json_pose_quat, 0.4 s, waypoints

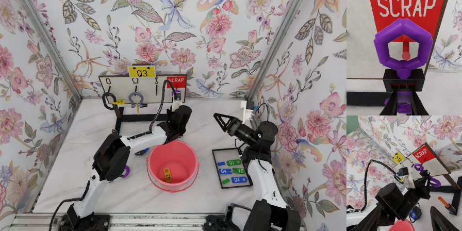R 329 -242 326, 67 74 5, 54 -44 -71, 69. L 501 -75 211, 98 5 -20, 5 -100 2, 20. Camera -130 -55 880, 64 0 -77, 0 -100 1
{"right": {"position": [0.329, -0.242, 0.326], "rotation": [0.527, -0.691, -0.013, -0.495], "gripper": 0.069}, "left": {"position": [0.501, -0.075, 0.211], "rotation": [0.010, -0.773, -0.025, -0.633], "gripper": 0.020}}

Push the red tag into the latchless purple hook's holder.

{"right": {"gripper": 0.070}, "left": {"position": [0.507, -0.075, 0.191], "rotation": [0.021, -0.779, -0.009, -0.627], "gripper": 0.000}}
